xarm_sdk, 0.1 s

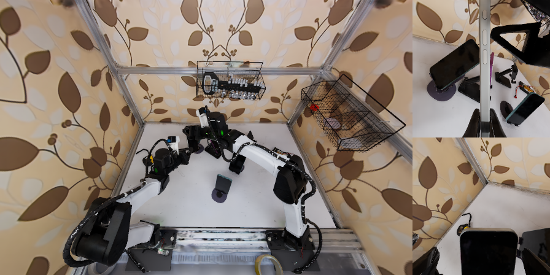R 440 141 257, 54 76 -37, 59 -65 -47, 92. L 368 153 181, 78 -58 -25, -37 -74 56, 8. Camera -58 64 798, 64 1 -77, 1 -100 0
right.set_servo_cartesian([440.3, 141.5, 256.9, -128.2, -52.9, -3.1])
right.set_gripper_position(839)
left.set_servo_cartesian([367.7, 153.0, 181.1, 113.7, -52.2, 34.3])
left.set_gripper_position(70)

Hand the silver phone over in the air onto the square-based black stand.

right.set_servo_cartesian([449.5, 152.9, 235.2, -131.5, -51.9, -0.4])
right.set_gripper_position(846)
left.set_servo_cartesian([367.6, 153.0, 180.9, 113.7, -52.1, 34.3])
left.set_gripper_position(0)
